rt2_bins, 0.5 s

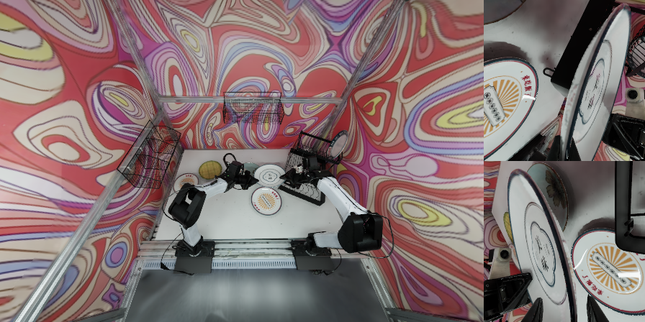R 322 -182 187, 38 57 -73, -44 -58 -69, 39. L 335 -31 152, 21 -86 -47, 36 -37 85, 5. Camera -120 63 892, 64 -1 -77, 0 -100 0

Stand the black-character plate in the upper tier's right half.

0 128 128 127 127 128 128 233 128 128 128 128 128 128 255
